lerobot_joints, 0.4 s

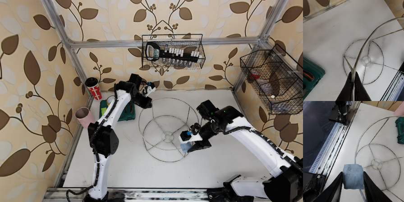R joints 21 75 70 -74 -39 -78, 181 -121 218, -11 63 -77, 97 22 4, 43. L joints -24 132 136 -71 24 15, 455 31 195, 17 -52 -84, -72 -64 26, 3. Camera -107 42 879, 66 -3 -75, -9 -100 -4
{"right_j1.pos": 21.3, "right_j2.pos": 75.1, "right_j3.pos": 69.7, "right_j4.pos": -74.5, "right_j5.pos": -38.7, "right_j6.pos": -77.9, "right_grip.pos": 47, "left_j1.pos": -24.1, "left_j2.pos": 131.9, "left_j3.pos": 135.9, "left_j4.pos": -71.0, "left_j5.pos": 24.2, "left_j6.pos": 14.9, "left_grip.pos": 3}

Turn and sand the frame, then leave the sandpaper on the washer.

{"right_j1.pos": 20.4, "right_j2.pos": 76.1, "right_j3.pos": 70.5, "right_j4.pos": -72.3, "right_j5.pos": -36.1, "right_j6.pos": -78.4, "right_grip.pos": 0, "left_j1.pos": -24.3, "left_j2.pos": 132.4, "left_j3.pos": 136.8, "left_j4.pos": -72.6, "left_j5.pos": 24.1, "left_j6.pos": 14.4, "left_grip.pos": 0}
